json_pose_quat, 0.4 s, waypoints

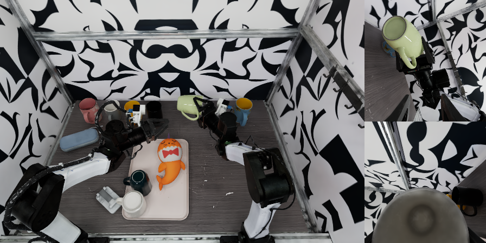R 490 -131 238, 81 59 4, 12 -9 -99, 83. L 371 -5 267, 46 -89 3, -31 -13 94, 44. Camera -118 -64 897, 62 -1 -78, -1 -100 0
{"right": {"position": [0.490, -0.131, 0.238], "rotation": [0.620, -0.637, 0.269, -0.370], "gripper": 0.083}, "left": {"position": [0.371, -0.005, 0.267], "rotation": [0.657, 0.696, 0.048, 0.286], "gripper": 0.044}}

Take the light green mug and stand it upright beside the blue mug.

{"right": {"position": [0.523, -0.159, 0.225], "rotation": [0.494, -0.740, 0.212, -0.403], "gripper": 0.065}, "left": {"position": [0.342, 0.030, 0.222], "rotation": [0.565, 0.774, -0.098, 0.268]}}
